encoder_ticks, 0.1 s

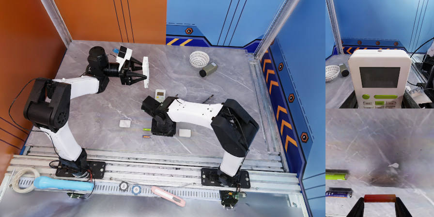R joints 58 102 66 -49 -1 57, 175 -30 36, 4 6 -100, 0 -100 -6, 42. L joints -13 102 57 46 78 -3, 352 58 245, -1 -100 0, -100 1 3, 54. Camera -162 -40 842, 50 2 -86, 6 -100 1
2703,3211,2795,1486,2038,2698,42,1902,3204,2696,2570,2930,2015,54

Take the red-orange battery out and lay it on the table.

2710,3235,2791,1464,2041,2705,39,1902,3204,2696,2570,2930,2015,13
